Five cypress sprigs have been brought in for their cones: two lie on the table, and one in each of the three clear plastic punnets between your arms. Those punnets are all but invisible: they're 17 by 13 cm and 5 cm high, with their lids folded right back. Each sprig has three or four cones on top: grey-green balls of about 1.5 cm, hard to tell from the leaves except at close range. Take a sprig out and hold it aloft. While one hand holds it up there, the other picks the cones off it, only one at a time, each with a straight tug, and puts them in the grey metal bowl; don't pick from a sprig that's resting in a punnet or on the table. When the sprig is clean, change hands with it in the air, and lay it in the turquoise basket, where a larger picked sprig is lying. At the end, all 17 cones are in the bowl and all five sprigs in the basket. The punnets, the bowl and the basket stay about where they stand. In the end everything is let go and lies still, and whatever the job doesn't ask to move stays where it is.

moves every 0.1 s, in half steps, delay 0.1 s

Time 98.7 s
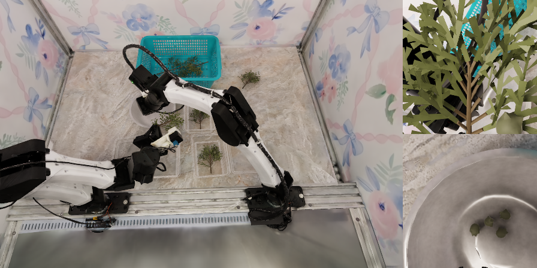C562 R447694378460587528581519556012 L463675350506517598553583482007

R489548507502494494490 L500502500496494454494
R491548508502494494490 L500502500496490428494
R491548508502494494490 L500502500492484400494
R489544507 L498502499493486408494
R489538507 L498504499491484391495
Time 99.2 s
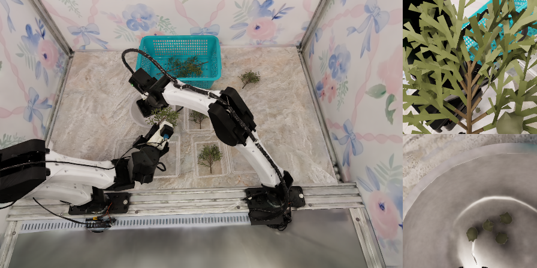C562 R447698379462588528580516558012 L464675350507517598583554485007

R489532507 L498504499491480376494
R491530505 L497504500488476356494
R497530508 L481500505487464342494
R503528505 L463498514486454349495
R505520504 L446492521485444356495
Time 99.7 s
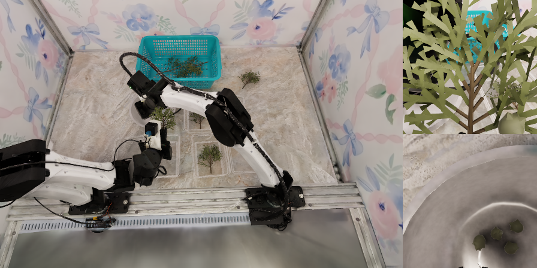C562 R445701379461587529579516560012 L473676346525521595597489477007

R509508502 L427490529491438389495
R509496502 L409490535496434421494
R509492502 L400490541501434447494
R508494499 L394492541504432462494
R507494498 L399490538505438474494
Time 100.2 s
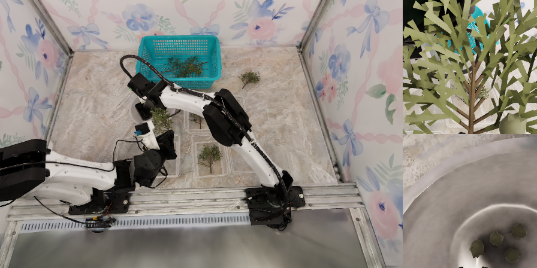C562 R445703379462588528579515560012 L476676345532522592583446484007

R501494498 L415486530506448479494
R501494498 L415488530508448481494
R501494498 L415488530508448481494
R501494498499500502514 L415488530506448482494
R501494498500500500514 L415488530506448482494
R501494498500500500511 L415488530506448482494
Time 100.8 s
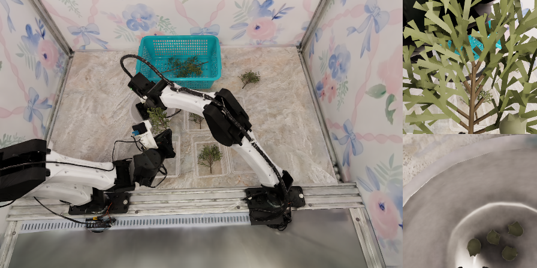C562 R445703379463588528579515559018 L475676346530522593582444486007

R501494498 L415488530506448482494
R501494498 L415488530506448482494
R501494498 L415488530506448482494
R502478497499506504500 L415488530506448482494
R502462497497510508500 L415488530506448482494
R507422495492522517500 L415488530506448482494
R506384492489532524500 L413490531506446482494
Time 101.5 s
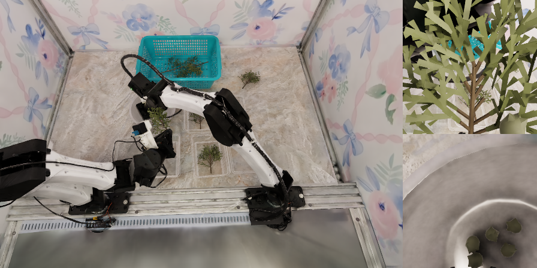C562 R446703379463589528580515558024 L476675345531521593581443486007

R511354489488538531500 L410494531507446485494
R510342485486542535500 L413496531506448489494
R516372480484544533500 L450502512502474497495
R525416474478546528500 L479504501502490501495
R537454466476544524500 L491506498
